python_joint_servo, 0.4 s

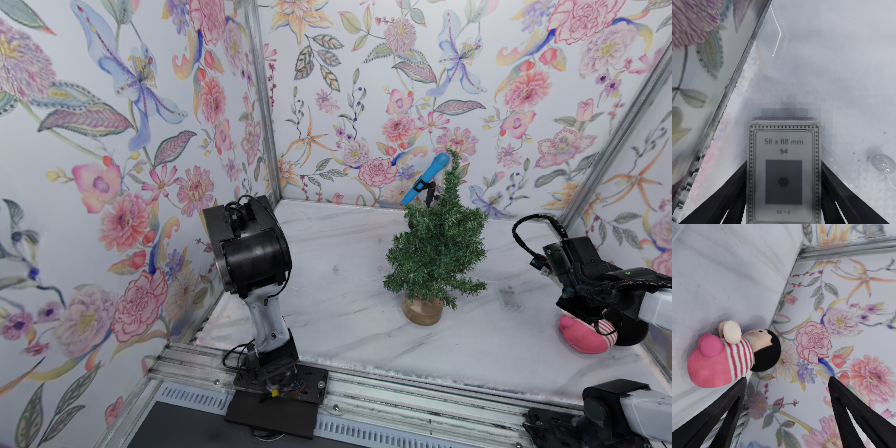R joints 23 53 34 -39 56 -39, 241 -358 174, 59 -66 -46, 32 -33 89, 82. L joints 37 84 35 -20 3 9, 233 475 20, 32 20 -93, 46 -89 -4, 63. Camera -261 136 653, 79 14 -59, 18 -98 0
right.servo_j([0.397, 0.929, 0.596, -0.678, 0.983, -0.672])
right.gripper.move(0.082)
left.servo_j([0.645, 1.463, 0.613, -0.347, 0.061, 0.163])
left.gripper.move(0.063)

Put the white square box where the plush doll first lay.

right.gripper.move(0.083)
left.servo_j([0.659, 1.500, 0.584, -0.203, 0.125, 0.191])
left.gripper.move(0.022)
